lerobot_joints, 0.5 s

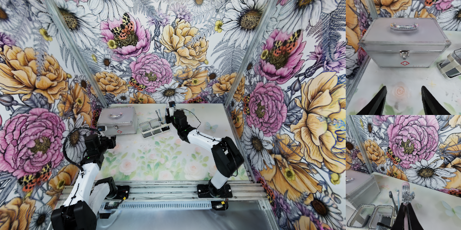R joints 36 95 60 25 10 3, 432 -28 268, 89 42 -16, 43 -90 -2, 6. L joints 15 47 25 -9 9 6, 291 352 163, 86 5 -51, 6 -100 0, 59. Camera -149 -51 902, 65 -1 -76, -1 -100 0
{"right_j1.pos": 35.9, "right_j2.pos": 94.7, "right_j3.pos": 60.4, "right_j4.pos": 25.0, "right_j5.pos": 10.1, "right_j6.pos": 3.2, "right_grip.pos": 7, "left_j1.pos": 15.0, "left_j2.pos": 46.6, "left_j3.pos": 24.9, "left_j4.pos": -9.4, "left_j5.pos": 9.2, "left_j6.pos": 5.9, "left_grip.pos": 63}

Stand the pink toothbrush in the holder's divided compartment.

{"right_j1.pos": 35.5, "right_j2.pos": 96.3, "right_j3.pos": 64.3, "right_j4.pos": 28.1, "right_j5.pos": 10.1, "right_j6.pos": 2.7, "right_grip.pos": 0, "left_j1.pos": 15.0, "left_j2.pos": 46.5, "left_j3.pos": 24.9, "left_j4.pos": -9.4, "left_j5.pos": 9.2, "left_j6.pos": 5.9, "left_grip.pos": 64}
